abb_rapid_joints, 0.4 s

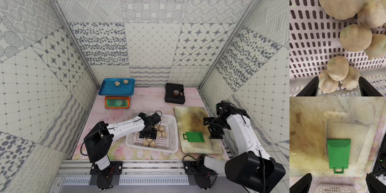R joints -20 74 65 -80 0 70, 189 -371 145, 0 0 -100, -100 1 0, 90. L joints -54 101 71 -56 7 -47, 174 26 65, -7 -15 -99, -13 -98 15, 68. Camera -46 60 799, 63 0 -77, 0 -100 0
T_ROB_R: MoveAbsJ [-20.1,73.7,64.7,-80.5,0.0,70.3], vmax, fine, tool0;
T_ROB_R: g_MoveTo 89.5;
T_ROB_L: MoveAbsJ [-54.4,100.8,70.8,-55.6,6.9,-46.6], vmax, fine, tool0;
T_ROB_L: g_MoveTo 68.2;

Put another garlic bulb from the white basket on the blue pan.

T_ROB_R: g_MoveTo 90.5;
T_ROB_L: MoveAbsJ [-54.7,103.9,66.3,-47.9,7.3,-45.9], vmax, fine, tool0;
T_ROB_L: g_MoveTo 69.0;
